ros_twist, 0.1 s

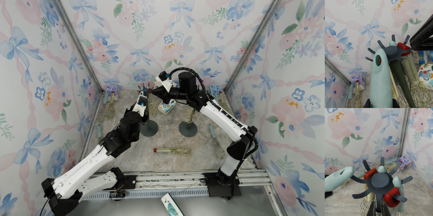R 354 88 407, 35 90 -27, 93 -38 -4, 6. L 285 168 388, 99 -5 -15, -11 -93 -36, 24. Camera -130 79 913, 60 -5 -80, -4 -100 3

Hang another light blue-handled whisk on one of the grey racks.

right_twist: {linear: {x: 0.000, y: 0.000, z: 0.000}, angular: {x: 0.00, y: 0.00, z: 0.00}}
right_gripper: {position: 0.000}
left_twist: {linear: {x: -0.007, y: 0.004, z: 0.007}, angular: {x: -0.03, y: -0.03, z: -0.01}}
left_gripper: {position: 0.000}
